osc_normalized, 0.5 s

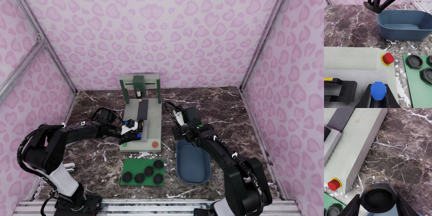R 350 -116 131, 49 36 -79, 49 -87 -9, 51. L 313 86 94, 11 -87 -48, -99 -12 0, 19. Camera -123 -116 898, 62 10 -78, 12 -99 -3

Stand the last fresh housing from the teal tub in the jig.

[0.060, 0.195, 0.040, 0.261, -0.185, 0.462, 0.20, 0.000, 0.000, 0.000, 0.000, 0.000, 0.000, 0.72]
